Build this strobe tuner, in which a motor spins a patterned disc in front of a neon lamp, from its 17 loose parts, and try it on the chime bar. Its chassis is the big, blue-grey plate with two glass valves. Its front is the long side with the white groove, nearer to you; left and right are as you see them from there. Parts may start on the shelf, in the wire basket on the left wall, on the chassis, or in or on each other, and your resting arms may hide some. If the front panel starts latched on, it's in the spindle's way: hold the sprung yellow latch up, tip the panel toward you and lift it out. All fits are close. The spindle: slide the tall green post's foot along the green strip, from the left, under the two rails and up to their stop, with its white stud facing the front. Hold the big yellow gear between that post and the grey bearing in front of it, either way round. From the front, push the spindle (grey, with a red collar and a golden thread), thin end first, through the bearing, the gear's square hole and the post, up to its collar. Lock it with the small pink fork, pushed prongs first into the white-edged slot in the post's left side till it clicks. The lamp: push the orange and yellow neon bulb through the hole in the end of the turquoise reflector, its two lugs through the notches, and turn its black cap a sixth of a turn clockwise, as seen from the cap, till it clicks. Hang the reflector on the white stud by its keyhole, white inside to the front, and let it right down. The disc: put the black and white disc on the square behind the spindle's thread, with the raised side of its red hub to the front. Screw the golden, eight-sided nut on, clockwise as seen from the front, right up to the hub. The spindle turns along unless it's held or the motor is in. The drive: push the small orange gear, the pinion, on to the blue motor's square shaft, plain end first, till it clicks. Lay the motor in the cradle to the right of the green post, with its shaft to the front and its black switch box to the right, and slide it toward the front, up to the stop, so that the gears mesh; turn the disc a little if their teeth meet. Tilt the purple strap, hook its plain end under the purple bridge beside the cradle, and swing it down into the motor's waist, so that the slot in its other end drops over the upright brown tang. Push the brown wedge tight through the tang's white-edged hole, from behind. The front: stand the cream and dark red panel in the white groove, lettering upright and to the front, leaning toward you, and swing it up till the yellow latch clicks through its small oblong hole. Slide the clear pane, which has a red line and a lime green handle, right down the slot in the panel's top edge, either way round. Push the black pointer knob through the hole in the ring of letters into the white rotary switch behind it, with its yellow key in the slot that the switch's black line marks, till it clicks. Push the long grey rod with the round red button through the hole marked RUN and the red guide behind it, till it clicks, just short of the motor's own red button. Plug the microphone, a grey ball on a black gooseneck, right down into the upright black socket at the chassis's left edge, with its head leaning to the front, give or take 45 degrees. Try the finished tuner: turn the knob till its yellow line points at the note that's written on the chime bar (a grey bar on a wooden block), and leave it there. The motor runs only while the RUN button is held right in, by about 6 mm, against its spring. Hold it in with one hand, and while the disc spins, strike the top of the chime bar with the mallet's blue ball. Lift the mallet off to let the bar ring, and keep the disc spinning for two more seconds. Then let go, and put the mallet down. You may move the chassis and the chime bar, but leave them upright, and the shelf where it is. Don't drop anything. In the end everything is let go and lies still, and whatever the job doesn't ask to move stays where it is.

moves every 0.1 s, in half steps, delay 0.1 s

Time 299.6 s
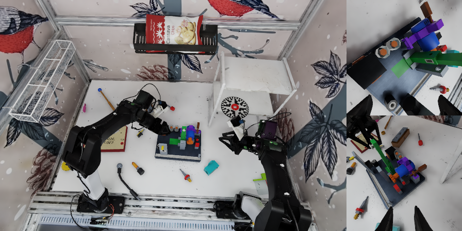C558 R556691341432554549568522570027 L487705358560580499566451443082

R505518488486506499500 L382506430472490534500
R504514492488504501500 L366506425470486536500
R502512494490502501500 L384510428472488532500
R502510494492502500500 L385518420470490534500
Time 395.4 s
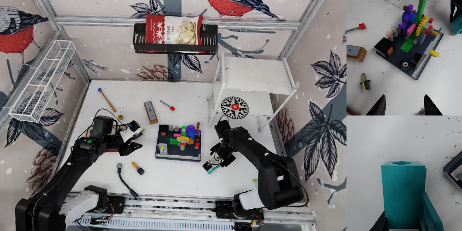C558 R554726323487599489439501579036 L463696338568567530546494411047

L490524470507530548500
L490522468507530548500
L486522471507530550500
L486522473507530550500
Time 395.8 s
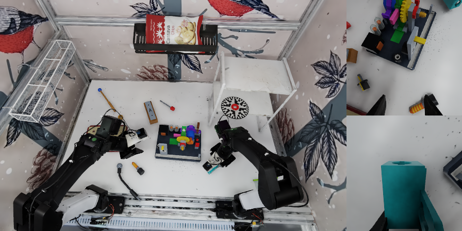C558 R554726323487599489439501579036 L465699332557579522527507404047

L484522473507530550500
L485522475507530550500
L483520475507528550500
L483520475509528550500
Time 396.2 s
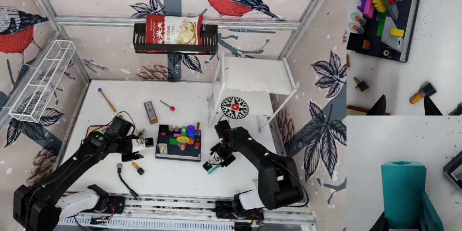C558 R554726323487599489439501579036 L467701327544588516507514401047

L481520475509528550500
L479520477509528552500
L479520481509528552500
L477518481511528551500
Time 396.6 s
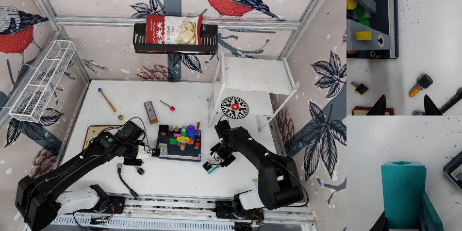C558 R554726323487599489439500579036 L468704322529595513486518403047

L475518481511528551500
L475520481511530551500
L475520483511530551500
L473522485511530551500
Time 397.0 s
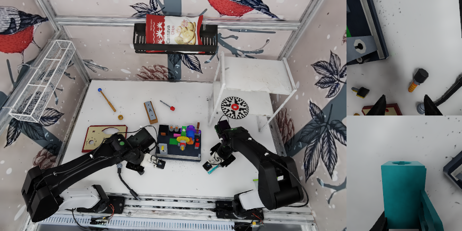C558 R554726323487599489439500579036 L469708318512598514465517408047

L473520487513530551500
L471522488513530551500
L471522488513530551500
L469524490513530551500
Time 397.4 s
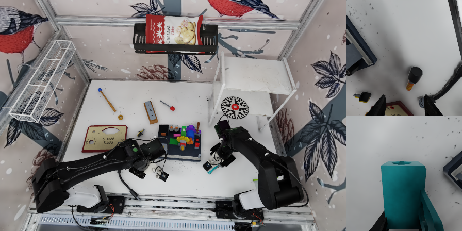C558 R554726323487599489439500579036 L469713314496599517447512416047

L470524494513530549500
L468516500510522541500
L466512506510516536500
L464510508508512530500
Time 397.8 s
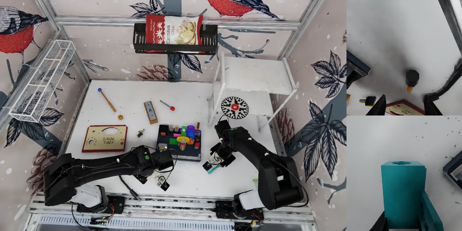C558 R554726323487599489439500579036 L470717312487597521436508423047

L464514506508510530500
L464518504506510528500
L464520504506510528500
L466518506505510526500
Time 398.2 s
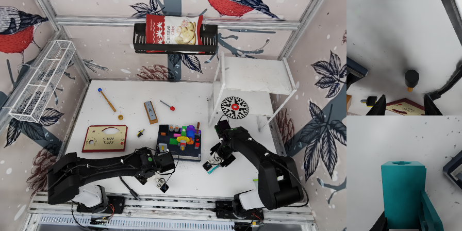C558 R554726323487599489439500579036 L469719312482595524433505426047

L468514506505508526500
L470510506505506522500
L470504506505506522500
L468502504505504520500
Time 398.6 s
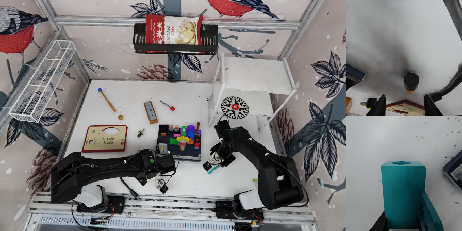C558 R554726323487599489439500579036 L468721312480595525431505427047

L468500504503504520500
L468500504503504520500
L470500502503504518500
L476498501501502514500
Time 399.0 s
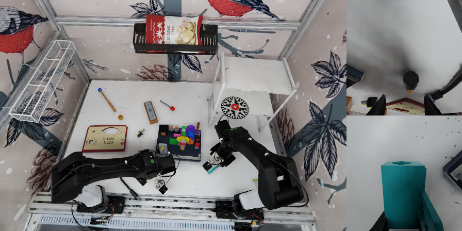C558 R554726323487599489439500579036 L467721313477594526430503428047

L484498499501502510500
L492498498
hold
hold
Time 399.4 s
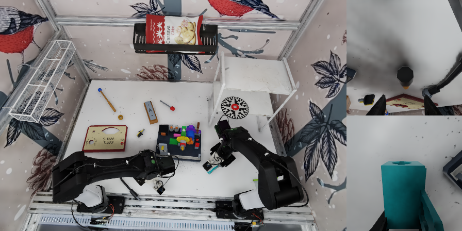C558 R554726323487599489439500579036 L464721313472592527429500429047

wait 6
L496516508500496498500
L489534515
L489538515
L491536513
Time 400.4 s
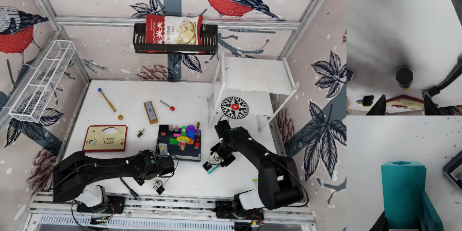C558 R554726323487599489439500579036 L462724313471592526430498429047

L501526512
L501524512
L497526512
L495526510
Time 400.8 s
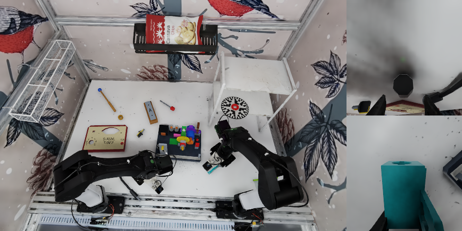C558 R554726323487599489439500579036 L462727314472592526430499429047

L497526510
L497524510
L497524512
L495522512
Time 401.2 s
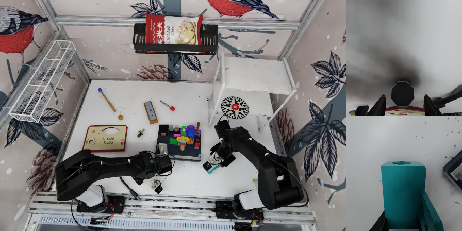C558 R554726323487599489439500579036 L461730315472592526430499429047

L497518510
L498514508
L498510506502498498491
L496508506502498498491
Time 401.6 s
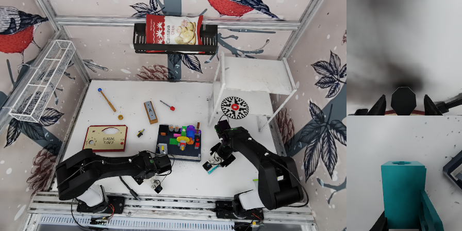C558 R554726323487599489439500579036 L461732316473592526430499429044

L496508504502498500495
L496506504
L496504504
L498502504
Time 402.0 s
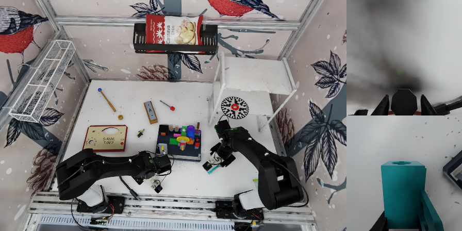C558 R554726323487599489439500579036 L461732316472592527430500429039

L498502502
hold
L500500500500500500462
L500500500500500500462
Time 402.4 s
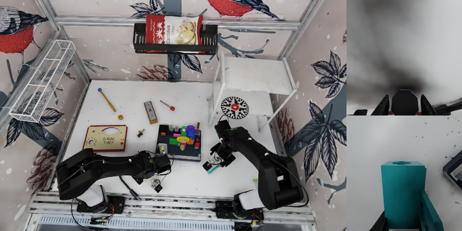C558 R554726323487599489439500579036 L461733316473592527430500428026

L500500500498500500475
L500500498498500500475
L500500498498500500475
L500478498
L502456498
L502456498
L506462500
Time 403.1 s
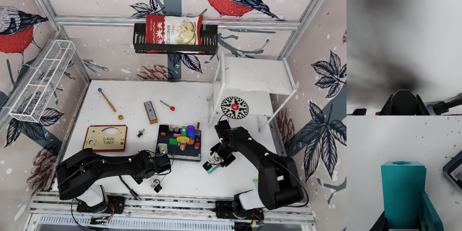C558 R554726323487599489439500579036 L461730317472592526430499428026

L500478496
L498484496
L502486498
L504486498
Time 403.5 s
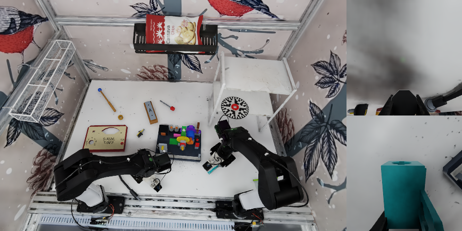C558 R554726323487599489439500579036 L460729316471592526430498428026

L506488500
L506490500
L504496500
hold
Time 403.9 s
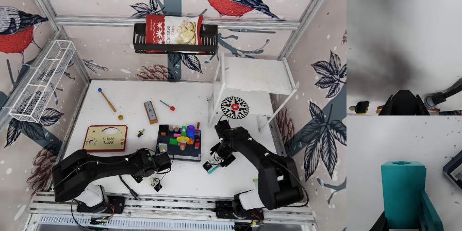C558 R554726323487599489439500579036 L461727316472592526430500428026

hold
hold
R466472498503492512490 L507474488503506486490
R434442498505486524490 L513448477507510474490
R399422494508478536490 L514432465510512461490
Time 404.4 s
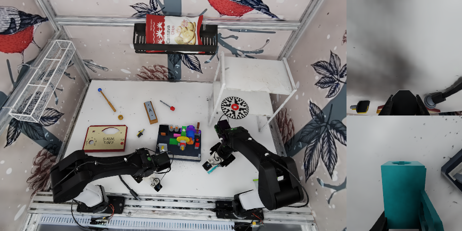C558 R550723324484598492437496577036 L462723316479594529430506429026

R385420486506476544490 L510436455510514459490
R391438476502476542490 L503456454506512466490
R400450475498480538490 L504468458504510470490
R413460481498484534490 L506478466503506474490
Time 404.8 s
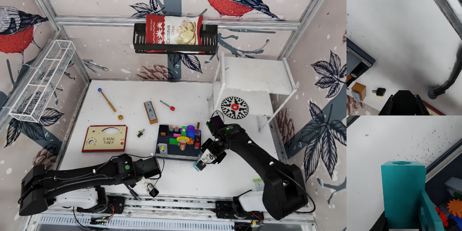C558 R536713324468595494429480567036 L464712310502594535427525437026

R411460489500484536490 L508478467504504472490
R405460493504484538490 L512476465504504468490
R410462497504484538490 L512478469504504470490
R406464497504484538490 L514476471506502468490
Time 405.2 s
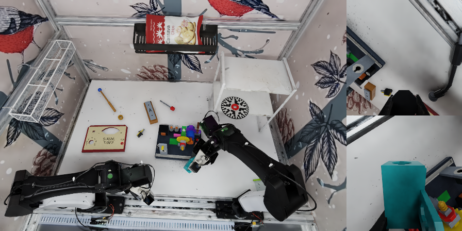C558 R522707321454588491426467558036 L465705303522591536428540444026

R402464499504484540490 L517476473506502468490
R406468499504484538490 L517480475506500470490
R402468499504482538490 L519478479508500467490
R398466502504482540490 L521478479508500466490
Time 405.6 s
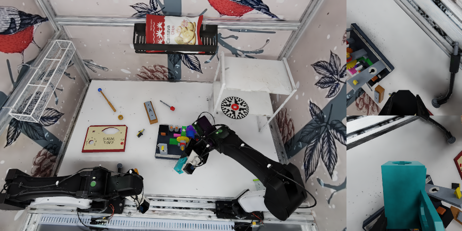C558 R511703320442581489427454551036 L466701297537586536431551449026

R404466501504482538490 L521480483508498467490
R402464501504482540490 L525474485508496464490
R398460502506482542490 L531468482510496459490
R404462501504482540490 L531472484508496460490
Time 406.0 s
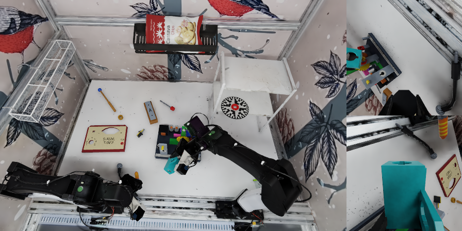C558 R498700319432572485430442542036 L467698292551578536435562456026

R402456501506480542490 L533466486508494456490
R400450502506480544490 L535460486505494452490
R406452499506482540490 L535462488505494454490
R432462500504486532490 L537456486505496448490
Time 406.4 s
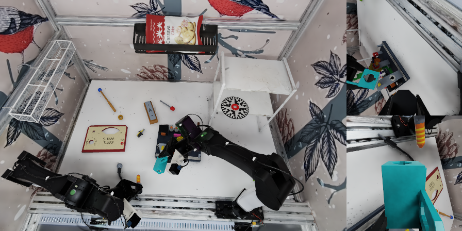C558 R486696319423561481436431534036 L468694287565568535443574463026

R458470502501492522490 L539450484505496444490
R474478503499496516490 L541444480505500438490
R478482501499496512490 L541438482502500434490
R480486501499496510490 L539434488502500432490
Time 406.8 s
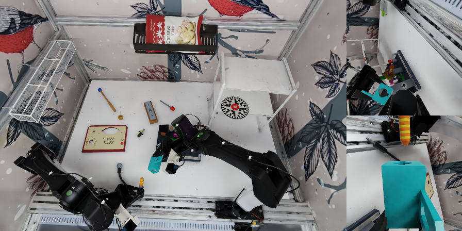C558 R483694319421557480439427532036 L471691283580551532458586470026

R482488501499496510490 L539430490502500436490
R484490501498498508490 L534438494501498448490
R490492499 L528450504498494462490
R494496498 L523462511496494472490
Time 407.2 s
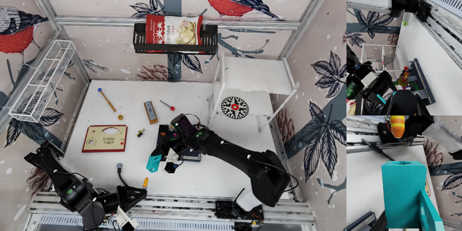C558 R481693319419554479442425532036 L475686283590532530475594475026

L519472515495494478490
L517478511493498482490
L516482505493502484490
L518482503491504484490
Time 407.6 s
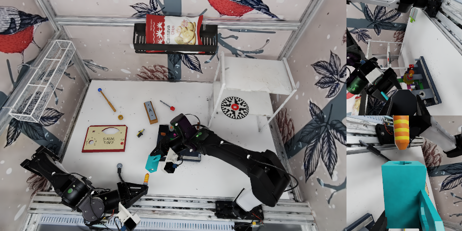C558 R481692319418553478443425532036 L475685287589528535480595475026

L518484501491504484490
L518482495491506484490
L517480489493506484490
L517476487493504484490
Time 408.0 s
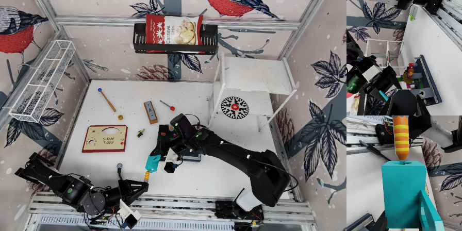C558 R481692319418553478443425532036 L475686288590529534479595475026

L516476491493502484490
L516476491491502484490
L516476493491500484490
L514478493493500484490
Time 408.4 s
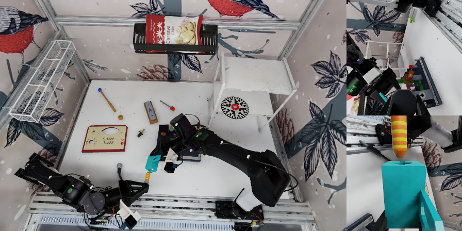C558 R481692319418553478443425532036 L476686288590528532480595475027

L512480495493498486490
L510482497495498490490
L506484500496498492490
L502488502498498494490
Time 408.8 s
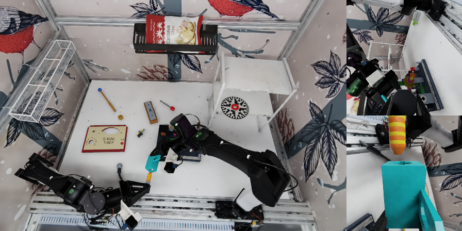C558 R481692319418553478443425532036 L478685287591525532483595473027

L500490502
L498494502
L498496502
hold
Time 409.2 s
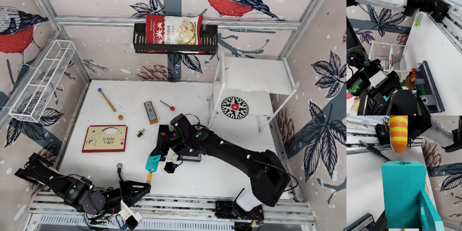C558 R481692319418553478442425532036 L478684287592524532485595472027

hold
hold
L498498506498502500490
L499500510
L501500512500506500490
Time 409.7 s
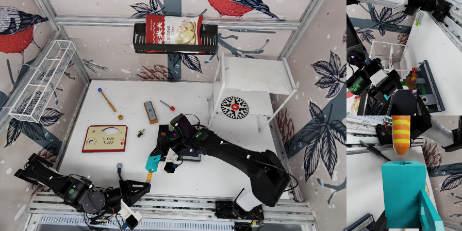C558 R481692319418553478442425532036 L477683288591523533486595471027

L502504506502510502490
L504506498502512502490
L504506494504510504490
L504508494504508504490
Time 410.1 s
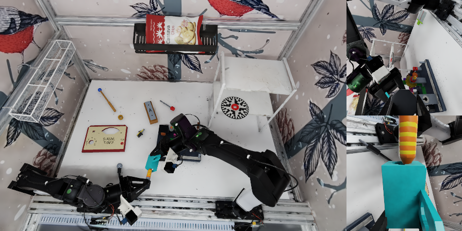C558 R481692319418554479442425532036 L477682290592523532487595470027

L504508494504506504490
L504508496
L502506496
L502508496
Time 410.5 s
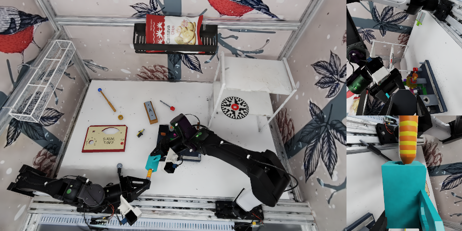C558 R481693319418554479442425532036 L477683290592523531486595471027

L502506498
L502504498
hold
hold
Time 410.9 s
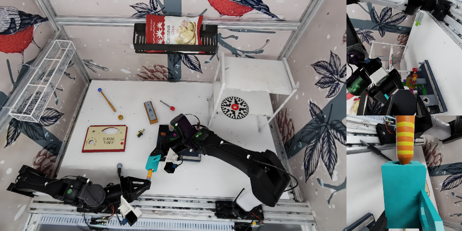C558 R481693319418554479442425532036 L478683290592524530485595472027

hold
L500502500
L502504500498502498490
L502504500
hold
L500496496
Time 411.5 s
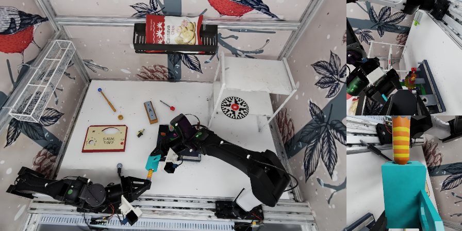C558 R481693319418554479442425532036 L478685290592524530484595472027

L500494496
L500494498
hold
hold
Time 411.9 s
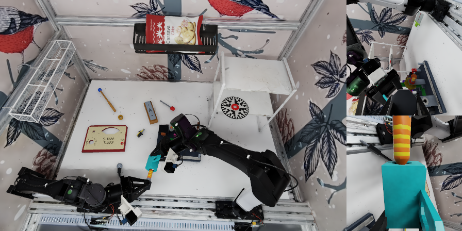C558 R481693319418554479442425532036 L478684290593523529485595472027

hold
L504500496500506500490
L506502492500510500490
L508504500500510500490
L508506506500510500490
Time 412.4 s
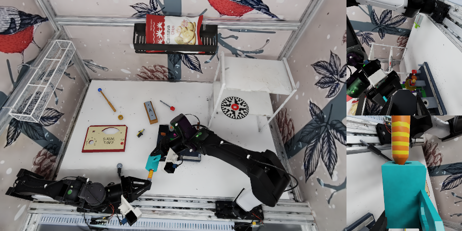C558 R481693319418554479442425532036 L478684290593523527485595472027

L507506514500508500490
R498498496 L509508514502508500490
R496498492 L509508514502508500490
R493496488 L511508515504506498490
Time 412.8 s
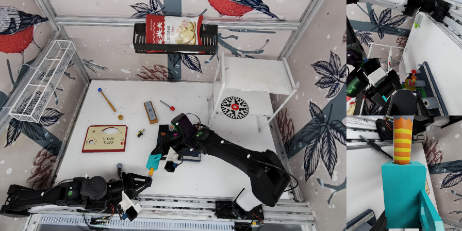C558 R482693321419555482442425532036 L479685293594524525484594471027

R491494482496494502490 L511506517504504498490
R489490479494492504490 L511506521
R486488473494490506490 L511504525
R486484471492490508490 L514502531506498496490
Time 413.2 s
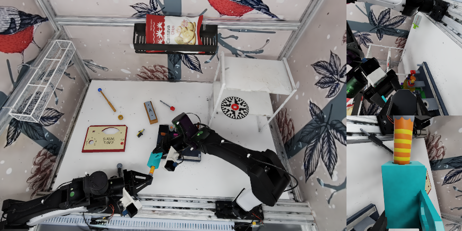C558 R483695324420558485441426532036 L479687296594524523483594470027

R484482465490488509490 L511500525506498496490
R480480459491486511490 L511500525506496496490
R477478455489484511490 L510498528506494498490
R475476455489484513490 L508500532506492498490
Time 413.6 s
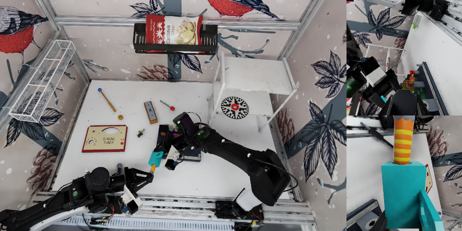C558 R484696325421559488440427532036 L479688297595524522483594470027

R473474453489482513490 L506500534508490498490
R473472449489482515490 L504502536508486500490
R471472448489482515490 L504500534508486500490
R471470448487480517490 L504498534508486498490
